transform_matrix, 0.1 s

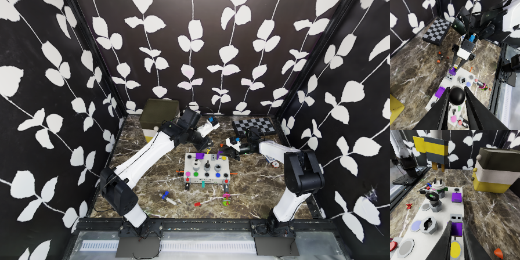R 333 -86 146, 1 95 -32, 100 1 4, 18. L 305 -6 279, 25 -66 -70, -88 -46 12, 28. Camera -118 68 886, 63 -1 -77, 0 -100 1
right matrix: -0.044 0.999 0.007 0.333 0.318 0.007 0.948 -0.086 0.947 0.044 -0.318 0.146; gripper: 0.018
left matrix: 0.406 -0.878 0.254 0.305 -0.586 -0.463 -0.665 -0.006 0.701 0.121 -0.703 0.279; gripper: 0.028

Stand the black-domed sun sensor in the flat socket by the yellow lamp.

right matrix: 0.009 1.000 0.026 0.332 0.334 -0.027 0.942 -0.098 0.943 0.000 -0.334 0.133; gripper: 0.015
left matrix: 0.450 -0.814 0.367 0.324 -0.566 -0.578 -0.588 -0.025 0.691 0.057 -0.721 0.249; gripper: 0.017
